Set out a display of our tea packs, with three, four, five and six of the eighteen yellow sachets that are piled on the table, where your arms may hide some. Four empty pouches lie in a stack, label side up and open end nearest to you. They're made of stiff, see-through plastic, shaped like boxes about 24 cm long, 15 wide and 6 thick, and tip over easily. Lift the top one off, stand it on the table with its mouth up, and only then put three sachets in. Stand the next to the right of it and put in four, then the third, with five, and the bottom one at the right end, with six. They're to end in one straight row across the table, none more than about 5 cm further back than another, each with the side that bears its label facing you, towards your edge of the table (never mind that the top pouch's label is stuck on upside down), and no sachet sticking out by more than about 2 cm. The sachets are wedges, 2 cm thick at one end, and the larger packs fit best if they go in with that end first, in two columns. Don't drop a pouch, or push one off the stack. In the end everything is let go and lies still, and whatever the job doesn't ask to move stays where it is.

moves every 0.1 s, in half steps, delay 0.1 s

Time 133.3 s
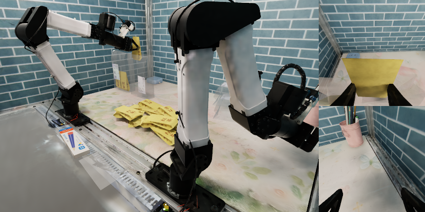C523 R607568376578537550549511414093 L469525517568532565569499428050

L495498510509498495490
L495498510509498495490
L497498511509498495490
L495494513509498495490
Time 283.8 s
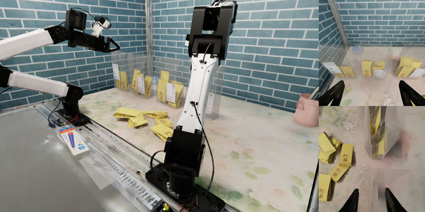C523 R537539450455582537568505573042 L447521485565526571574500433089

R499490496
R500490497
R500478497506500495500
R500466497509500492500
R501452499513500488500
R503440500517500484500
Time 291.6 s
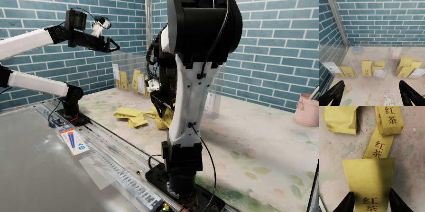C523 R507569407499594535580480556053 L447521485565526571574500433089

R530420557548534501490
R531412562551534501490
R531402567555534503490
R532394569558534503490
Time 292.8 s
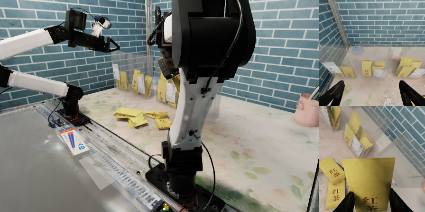C523 R518537429522556580592461502053 L447521485565526571574500433089

R537364556571530508490
R537370551572530509490
R538372546570530510490
R541372538572530512490
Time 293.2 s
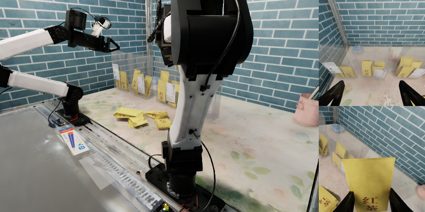C523 R522524437531534588591464482053 L447521485565526571574500433089

R544374532570530513490
R549378528570532516490
R553384524570532519490
R559402521566536523490
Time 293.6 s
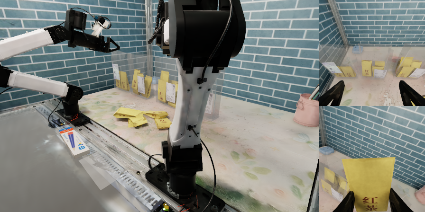C523 R528513444542514590589474462053 L447521485565526571574500433089

R565418519563538526490
R570446522557540531490
R576468522551542534490
R560504517537534528490
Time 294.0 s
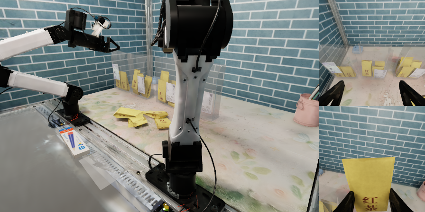C523 R537508450557502582582491443053 L447521485565526571574500433089

R542526510523526522490
R525536504514518515490
R517520498512512510490
R504522499507508507490
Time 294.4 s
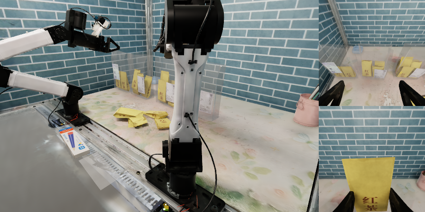C523 R543514454567503575575501433053 L447521485565526571574500433089

R496524498505504506490
R490530501503500503490
R490532501501500504490
R487526501
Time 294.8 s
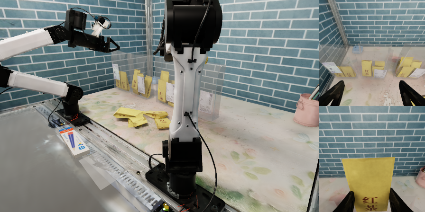C523 R543518454568505574574500432053 L447521485565526571574500433089

R487518501504498504490
R490518498503500503490
R492520500
R492522500501500501490
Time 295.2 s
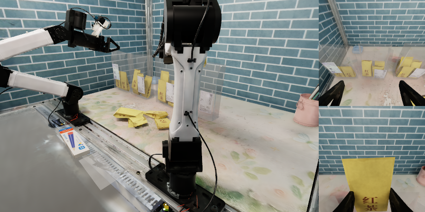C523 R542521454567507574574499433053 L447521485565526571574500433089

R492524500
R493516498
R494508497
R494502497507500502490
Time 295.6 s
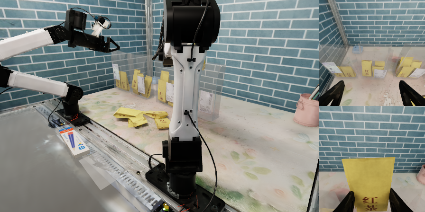C523 R541524455567509574575497433053 L447521485565526571574500433089

R496500496507500502490
R496500496507500502490
R496500496507500502490
R497498497507500502490
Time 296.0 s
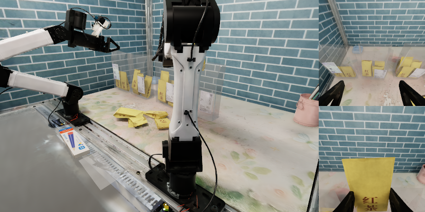C523 R541524455566509574575498434053 L447521485565526571574500433089

R499494499506500503490
R500494497
hold
hold
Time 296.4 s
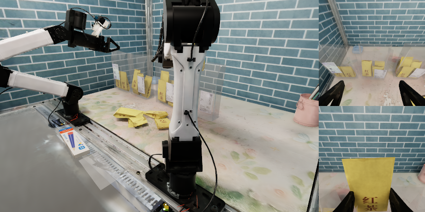C523 R541524455566508574575500434053 L447521485565526571574500433089

hold
hold
hold
hold
R500498500500500500530 L509508497496504504500
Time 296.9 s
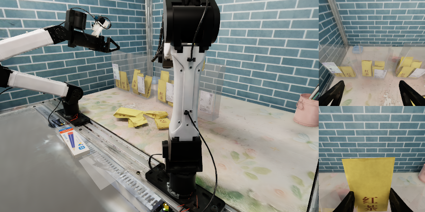C523 R541524455566508574575500433053 L447521485565526571574500433089

R500498500500500500530 L519518493493510510500
R493480493500500500521 L529532484488516519500
R488462487 L536542474487520527500
R501446466496494501500 L538548461488526534500
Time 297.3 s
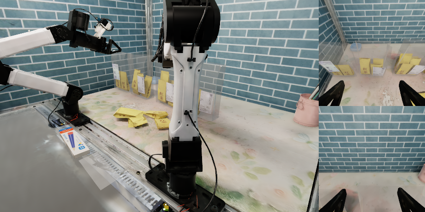C523 R540524454566508575575500434081 L450524485567532567571500430089

R518438450493488501500 L531552457489526538500
R521450461493488501500 L515538472492516529500
R532480458487482501500 L508534476495514530500
R538520461477476502500 L506532475496512528500
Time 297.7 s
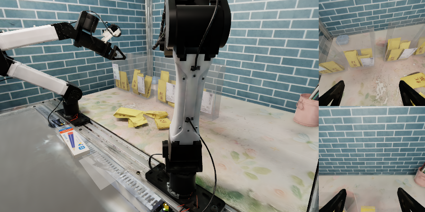C523 R542512446564506576576502436081 L456531478570547554559505420089

R547538453472470502500 L509532469498516530500
R545536446473468503500 L511536465496518531500
R536532444474464505500 L507538469495516532500
R528534448474464505500 L507536469496516531500
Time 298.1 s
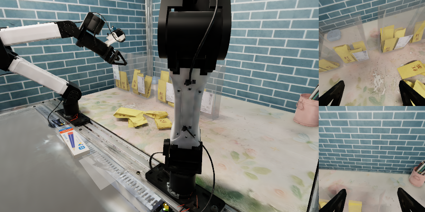C523 R553513436559513580581500441081 L459537473567558546550510414089

R526538448474464505500 L507538466496516531500
R521540447476462506500 L507538463495516532500
R520542445476464506500 L505536465496516531500
R516540444479462506500 L504536466496516531500
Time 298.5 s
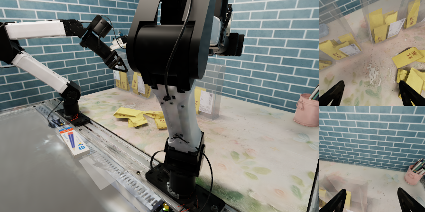C523 R563514422550521584586498449081 L462544466561570536537514408089

R512538442480462508500 L502538465496516531500
R510540441481462509500 L504536463496516531500
R506540439483462508507 L504534463496514531500
R502536438486460508507 L504534463496514531500
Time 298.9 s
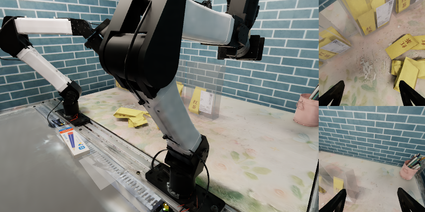C523 R569517411543528586590497456083 L464549460554579528526516405089

R499530438490460507500 L501536463496514531500
R495520436494462505500 L500534462496514531500
R495512436500462506500 L498536460496514534500
R493504440504464504500 L500534462496514531500
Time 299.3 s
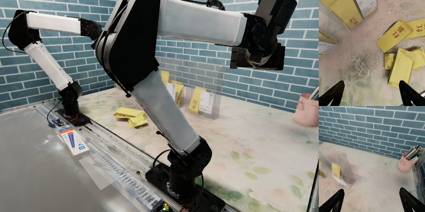C523 R575523398535534587593499463088 L466556454543588521514517402089

R482490443511466503505 L500540453496516537500
R468476445520468503505 L500546445496520540500
R463474466520472501500 L500554436495524544500
R466476491516476502500 L498558436493526545500
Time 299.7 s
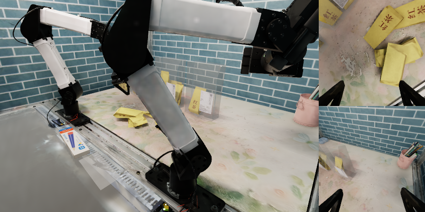C523 R576523386529532590595502469092 L469562446530594516499517401089

R470482506511480500500 L493562446494522547500
R479484506508486500500 L490558457497518544500
R486486505506490500500 L485546470499512537500
R487488504504490502500 L482540484500508533500
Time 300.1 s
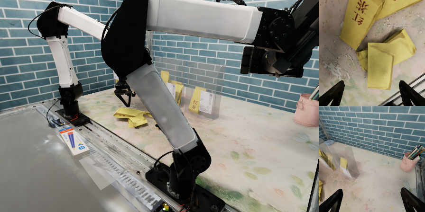C523 R574522385524528593597502475092 L471573438511599511486513402089

R491490503504492502500 L482532492501504527500
R496492501 L483532497501502527500
L480524497502502523500
L482520498502502520500
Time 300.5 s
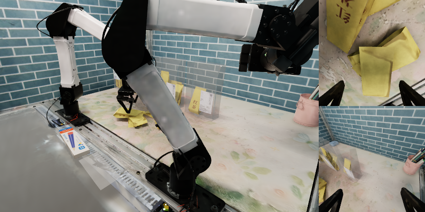C523 R572520386520527594598503479092 L471578437502599512483512402089

L480516499502502520500
L480516499502502520500
L480516499501502518500
L479516501502502520500
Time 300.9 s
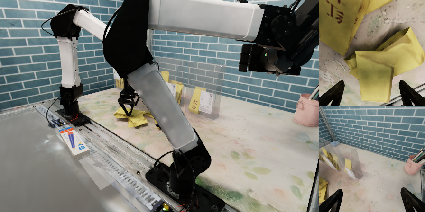C523 R572520386519526595598504479092 L471582437497599512483512402089

L480516499502502520500
L480512499501502518500
L479506501501502516500
L477500499501502513500
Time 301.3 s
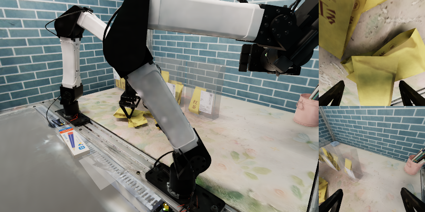C523 R572520386519526595598504479092 L471584437494599513482512402089

L479500501501502513500
L479500501501502513500
L479500501501502513500
L480500499500502511500
L483500500501502510500
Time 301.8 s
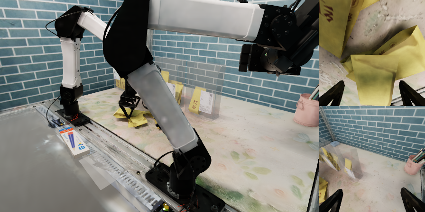C523 R572520386519526595598504479092 L471584437491599513482511402089

L489500500500502506500
L494500500
hold
hold
